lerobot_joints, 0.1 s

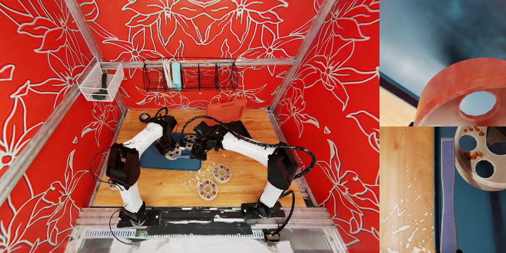R joints 45 99 79 -44 -20 -32, 251 29 139, 4 54 -84, 99 -13 -3, 12. L joints -25 105 84 -70 0 -59, 306 164 98, 0 0 -100, 57 -82 0, 41. Camera -143 45 865, 64 -2 -77, -5 -100 -2
{"right_j1.pos": 45.4, "right_j2.pos": 98.9, "right_j3.pos": 78.8, "right_j4.pos": -43.8, "right_j5.pos": -20.3, "right_j6.pos": -32.0, "right_grip.pos": 13, "left_j1.pos": -25.1, "left_j2.pos": 104.7, "left_j3.pos": 84.4, "left_j4.pos": -70.0, "left_j5.pos": -0.4, "left_j6.pos": -59.4, "left_grip.pos": 45}

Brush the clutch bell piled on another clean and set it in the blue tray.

{"right_j1.pos": 45.8, "right_j2.pos": 102.8, "right_j3.pos": 82.5, "right_j4.pos": -41.0, "right_j5.pos": -18.6, "right_j6.pos": -30.1, "right_grip.pos": 0, "left_j1.pos": -25.0, "left_j2.pos": 104.6, "left_j3.pos": 84.5, "left_j4.pos": -70.3, "left_j5.pos": -0.3, "left_j6.pos": -72.6, "left_grip.pos": 23}
